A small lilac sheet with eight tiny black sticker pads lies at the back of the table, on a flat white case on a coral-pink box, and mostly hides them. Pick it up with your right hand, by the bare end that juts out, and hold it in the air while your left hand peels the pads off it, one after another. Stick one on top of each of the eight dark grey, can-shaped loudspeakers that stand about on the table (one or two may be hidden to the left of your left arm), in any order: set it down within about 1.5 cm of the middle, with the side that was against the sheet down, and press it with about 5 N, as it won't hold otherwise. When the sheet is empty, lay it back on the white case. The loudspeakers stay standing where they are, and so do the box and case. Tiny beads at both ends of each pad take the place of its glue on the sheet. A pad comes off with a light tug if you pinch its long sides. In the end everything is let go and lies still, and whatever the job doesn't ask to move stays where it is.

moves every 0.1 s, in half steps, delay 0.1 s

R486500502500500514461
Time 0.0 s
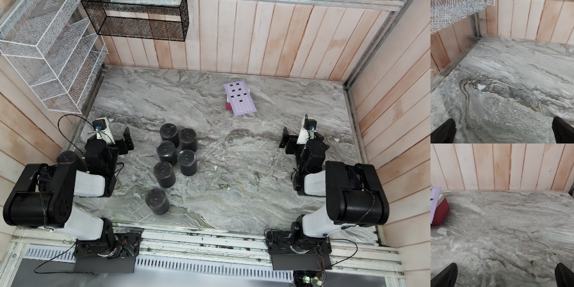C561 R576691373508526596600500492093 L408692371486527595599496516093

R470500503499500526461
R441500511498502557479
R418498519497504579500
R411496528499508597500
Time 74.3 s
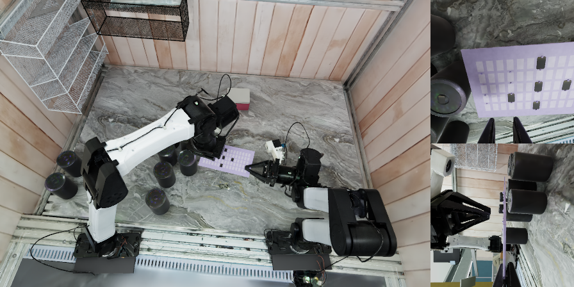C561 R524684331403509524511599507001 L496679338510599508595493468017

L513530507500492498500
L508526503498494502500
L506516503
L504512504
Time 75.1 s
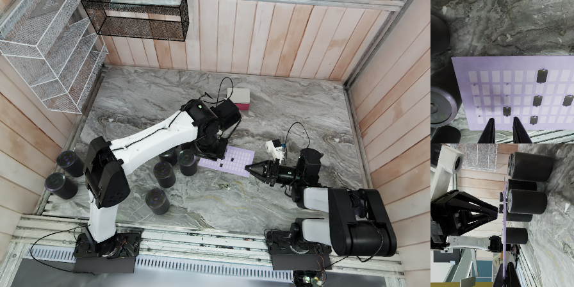C561 R524684331403509524511599507001 L497683339509599507596493472017

L504496502
L504492502
L502494502
L502496500
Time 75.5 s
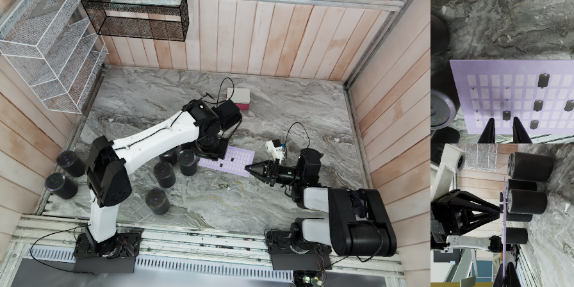C561 R524684331403509524511599507001 L498683339510599508596493473017

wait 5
L502512498
L506522497
L506522497
L502522496
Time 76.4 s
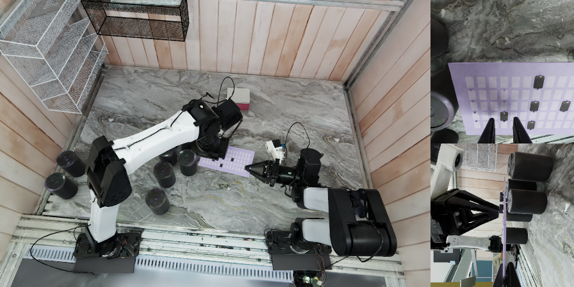C561 R524684331403509524511599507001 L499683340511599509596492473018

L497520494
L495520494
L495516494
L498508498
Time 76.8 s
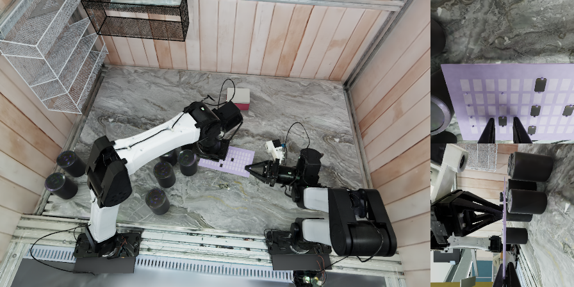C561 R524684331403509524511599507001 L499685339510599508596493473018

hold
hold
hold
L500502500500502500482
L500502500500502500482
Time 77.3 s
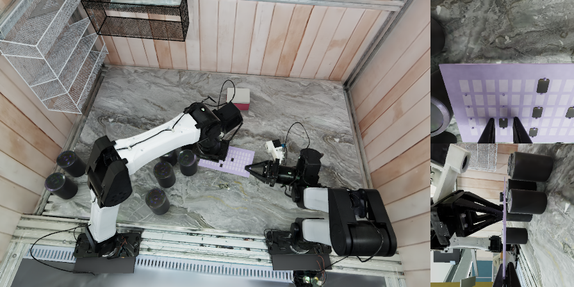C561 R524684331403509524511599507001 L499686339510599508596493473006

L498502500500502500494
hold
hold
hold
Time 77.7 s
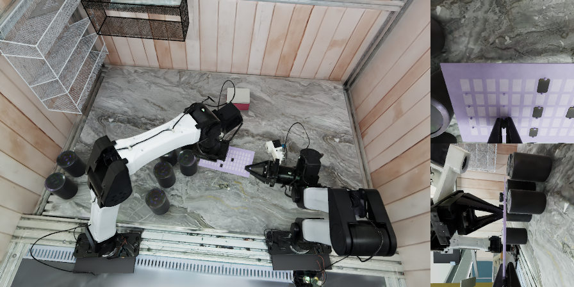C561 R524684331403509524511599507001 L499686339510599508596493473005

L498478496
L495460494
L454446489496506502496
L414438486495510507496
L363448477493516509496
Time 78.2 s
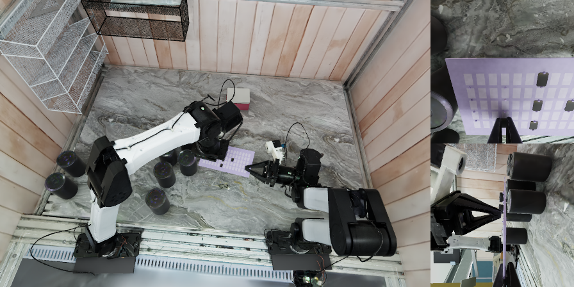C561 R524684331403509524511599506001 L496684338507600506595495470005

L324452474493520509496
L313474469491524509496
L323498468491528507496
L374518474493526505496
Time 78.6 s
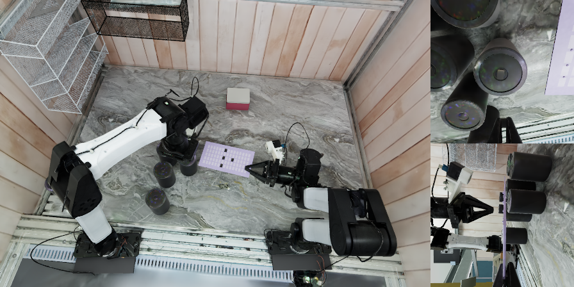C561 R524684331403509524511599507001 L466682335500600501594500465005

L421526481496524502496
L472522497502518498496
L494520503506512495496
L501504508507506493496
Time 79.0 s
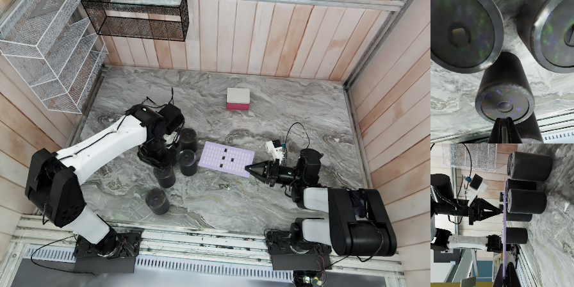C561 R524684331403509524511599507001 L456689331497600495590501457005

L503494508507504493496
L503486506507502493496
L500484502506500495496
L498484500
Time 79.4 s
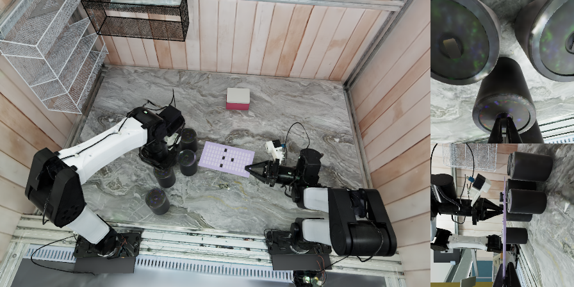C561 R524684331403509524511599507001 L457690332498600497589501455005

L498482500
L498484500
L496488498
L498492498
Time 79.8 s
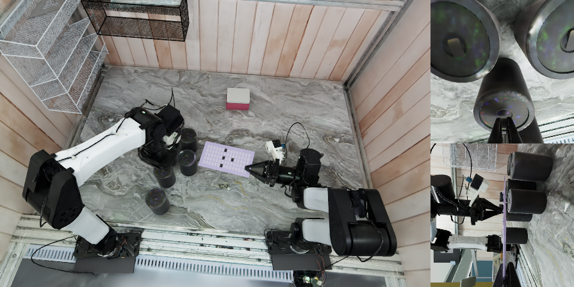C561 R524684331403509524511599507001 L457689332499600499589500455005

L498498498
hold
hold
hold
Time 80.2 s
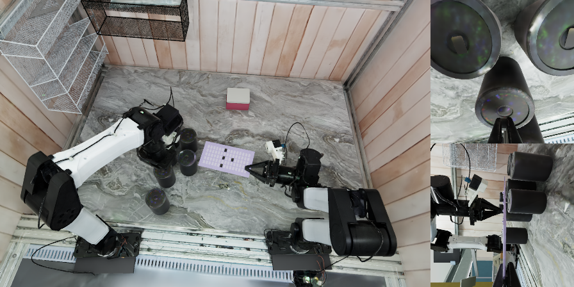C561 R524684331403509524511599507001 L456688332499600499590500455005

hold
L500506502
L502514502
L502520502
L502524500
L502520500500500500514
L502516502500500498508
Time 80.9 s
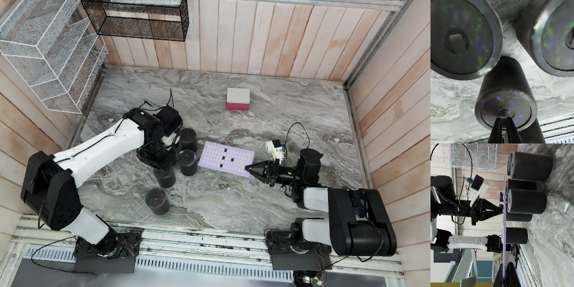C561 R524684331403509524511599507001 L456690332499600498590500456006

L504510504500500498505
L504510502
L504510502
L504510502
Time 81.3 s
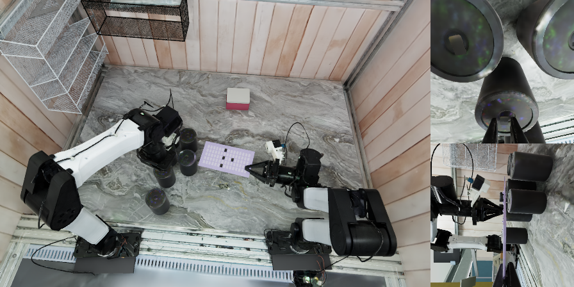C561 R524684331403509524511599507001 L456690332499600499590500456012

L502510500
L502492500
L500474500
L500468498
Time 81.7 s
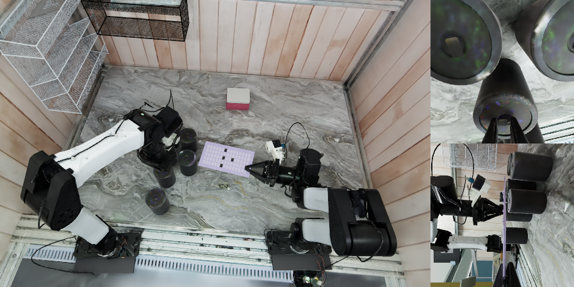C561 R524684331403509524511599507001 L456690332500600498590500456012

L500464498
L498482496500500500487
L498496496500500500487
L500508498
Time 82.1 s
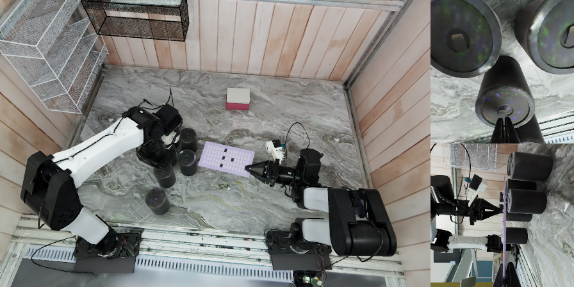C561 R524684331403509524511599507001 L456688332500600498590500456000

L500518498
L500526500
L502528502
L502520504
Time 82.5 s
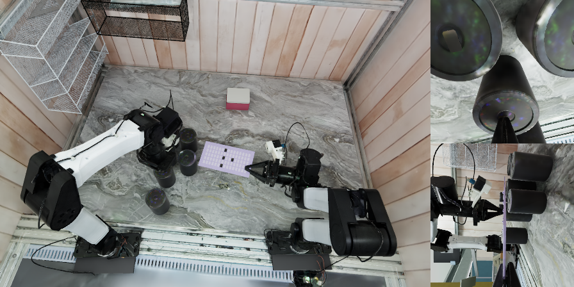C561 R524684331403509524511599507001 L456691331499600498590500456000

L502518504
L502518504
L502518504
L502518504
L502518504
L502518504
L502518504
L502518504
L502518504
L502518504
L502518504
L502518504
L502490504
L502462504
L532434513502496500519
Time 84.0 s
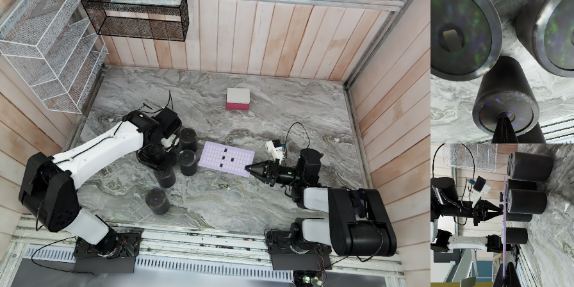C561 R524684331403509524511599507001 L456690331500600499590499456000

L563412519504494496519
L606420526503488494514
L633442523500484496500
L650468525498478496500
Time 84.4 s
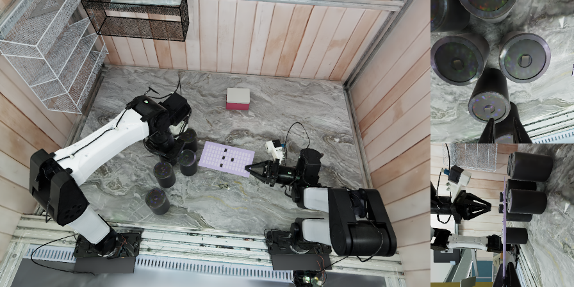C561 R524684331403509524511599507001 L471677338505600504590497457018

L654482529498476496500
L654498529499474494500
L654506531501472494500
L617516519502476496500
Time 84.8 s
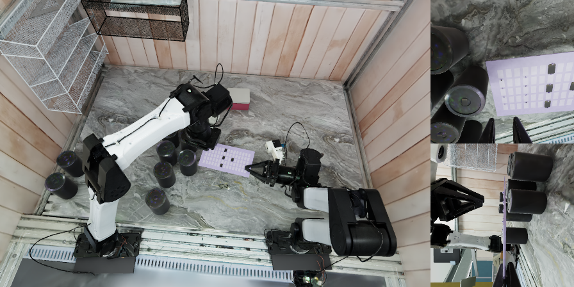C561 R524684331403509524511599507001 L498675345510599507593493464018

L580524511500480498500
L528528499496484502500
L510526501498488502500
L504518500500492502500
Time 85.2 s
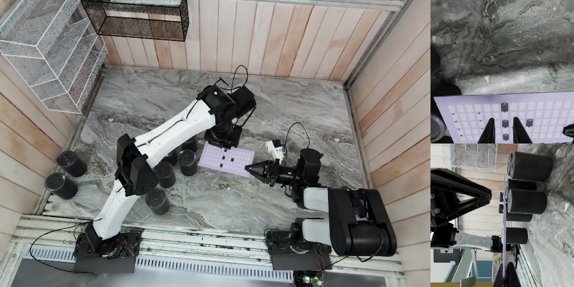C561 R524684331403509524511599507001 L508680347511599507595492470018

L506514499
L508502503
L508498503
L506498501
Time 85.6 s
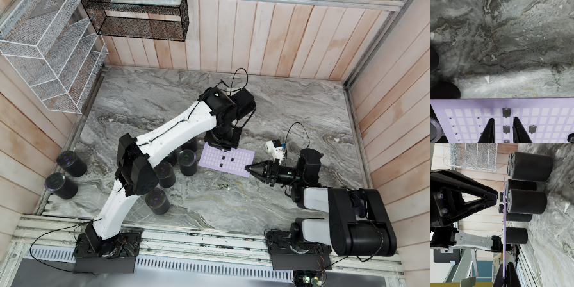C561 R524684331403509524511599507001 L507681346510599506596493471018

L506498501
L506498501
L506498501
L504498502
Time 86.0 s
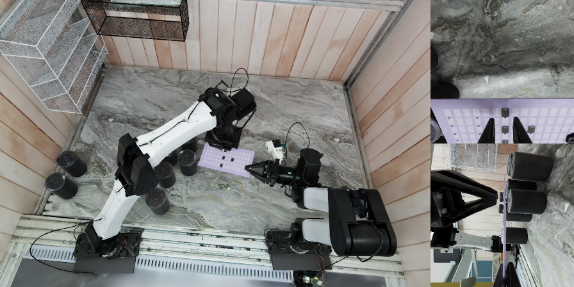C561 R524684331403509524511599507001 L508681346510599507596492472018

L502498504
hold
hold
hold
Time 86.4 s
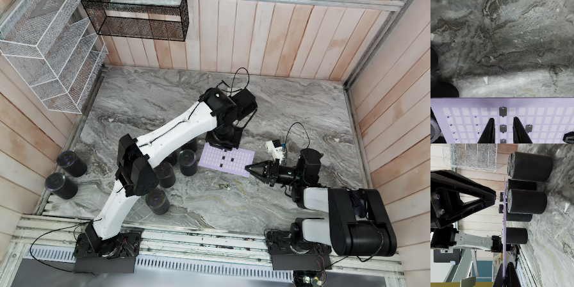C561 R524684331403509524511599507001 L508681347510599508596492472018

L500504500
L500504500
hold
hold
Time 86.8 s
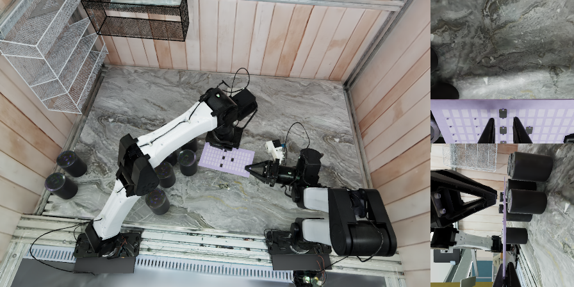C561 R524684331403509524511599507001 L508681347510599508596493472018

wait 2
L500512500
L500524502
L500524500
L498516500
hold
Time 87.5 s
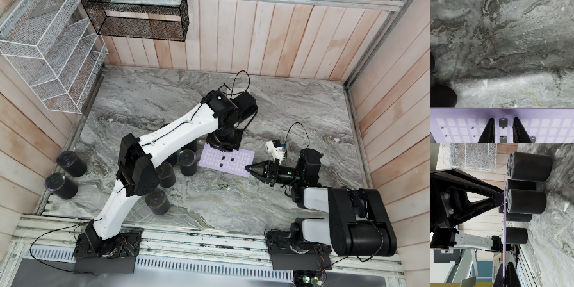C561 R524684331403509524511599506001 L509684347509599507596493472018

hold
hold
L498502498500502498482
L498500498500502498482
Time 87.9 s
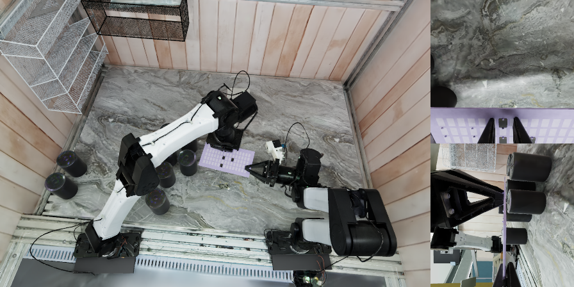C561 R524685331404509525511599506001 L509685347510599508596492472006

R500496498 L492498497500500500494
R500494498506496501500 L494494497498500500495
R500494498506496501500 L493494495
R500494496506496501500 L495494494
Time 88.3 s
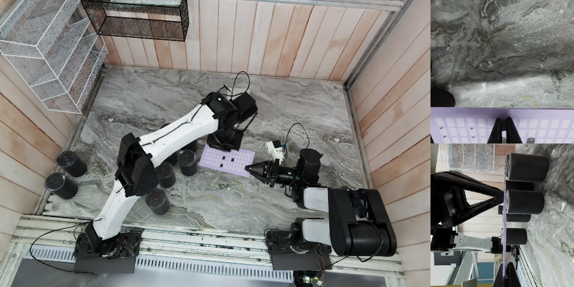C561 R525685331404510525511599504001 L509685347510599508596492472005

R500494498506496501500 L493474493
R500494498506498501500 L491454491
R500496500 L455446511498502502496
R500506502 L423450533496502504496
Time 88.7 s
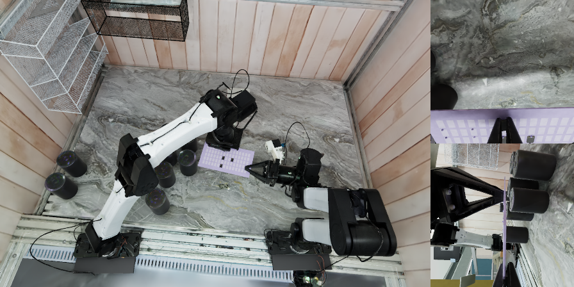C561 R524683330403507522509599512001 L508680347511599508596492472005

R502512504490504499500 L378470556493502509496
R502514504488506497500 L349470571493500509496
R502514502488506497500 L339478571493504509496
R502512504490504499500 L342488566493508507496
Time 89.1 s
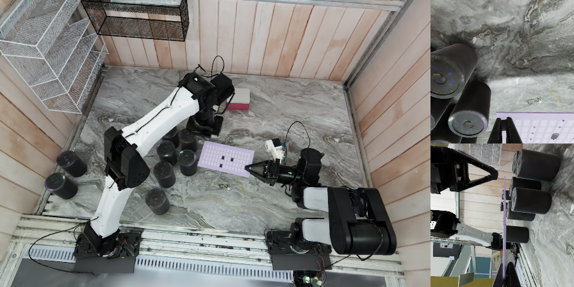C561 R524683330403507522510599510001 L486678358504600504597497477005

R502508504494504499500 L352512561493512507496
R500504504 L356532563493514507496
L399538548494514505496
L438536537500514500496
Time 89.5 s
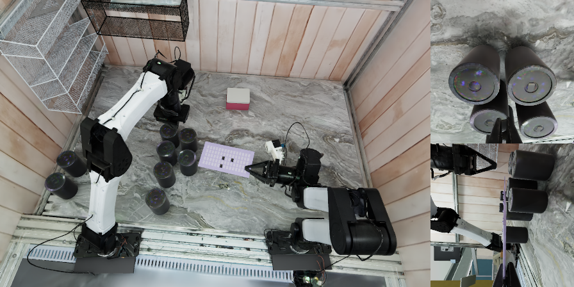C561 R524684330403508523510599507001 L460682368499600496597500477005

L480534522504512500496
L503536512506512497496
L508518513508506497496
L510502515510504497496
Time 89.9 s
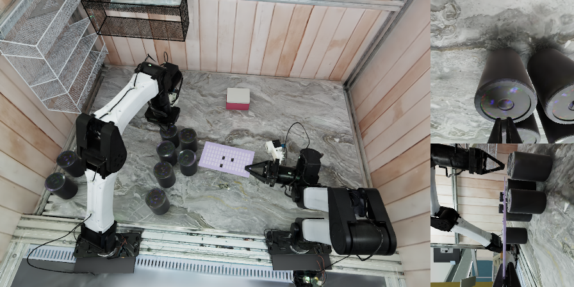C561 R524684331403509524511599507001 L456690369498600493596500473005

L510486517512502497496
L507486511510502497496
L507486509508502497496
L505486507506502497496
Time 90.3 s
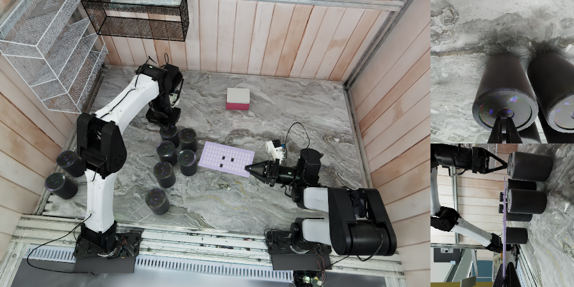C561 R524684331403509524511599507001 L457690370499600496596500473005

L505488506506502499496
L505490506
L504492504
L502494504
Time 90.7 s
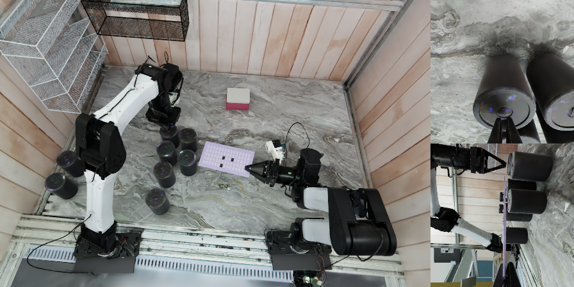C561 R524684331403509524510599507001 L457689370499600497596500472005

L500496504
L500498504
hold
hold
hold
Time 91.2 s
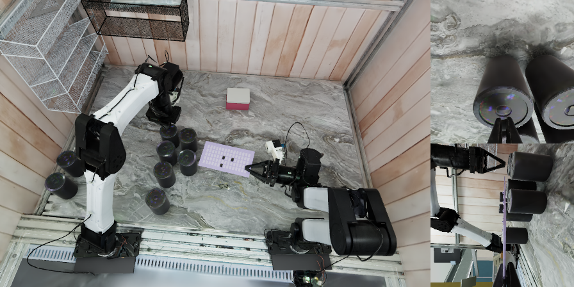C561 R524684331403509524510599507001 L457688371499600499596500472005

L500508500
L500514500
L500520498
L498524496
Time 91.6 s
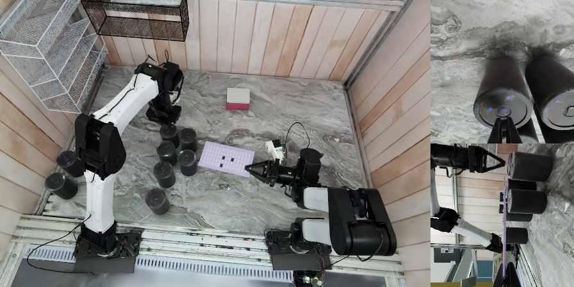C561 R524684331403509524510599507001 L458688371500600500596500472005

L497524494496500500514
L497516494496500500508
L497512494498500500505
L497512492
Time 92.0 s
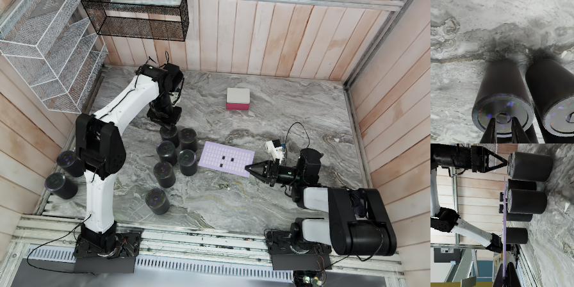C561 R524684331403509524510599507001 L458690372500600500596500472013

L497512492
L497510492
L497506494
L498488496
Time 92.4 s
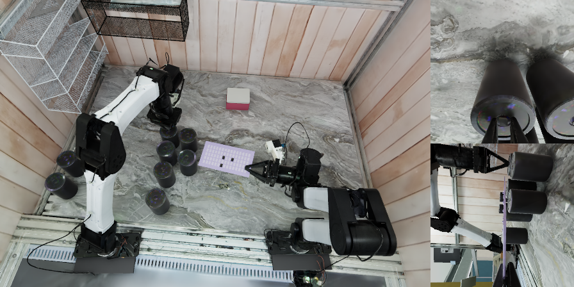C561 R524684331403509524510599507001 L457691371499600499596500472012

L498470498
L498464496
L498462496
L497484494498500500487
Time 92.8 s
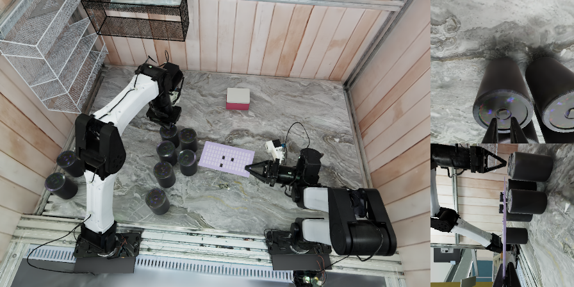C561 R524684331403509524510599507001 L458688371500600500596500472012

L497500492496500500487
L498512496
L498522496
L500538498
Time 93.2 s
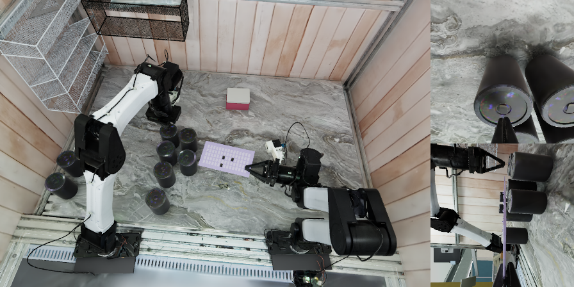C561 R524684331403509524510599507001 L457689370499600498596500472000

L500546502
L503534506
L503530506
L503528506
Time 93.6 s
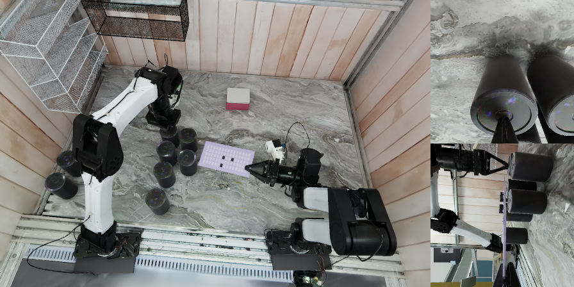C561 R524684331403509524510599507001 L457691370500600500596500472000

L502530504
L502530504
L502530504
L502528504
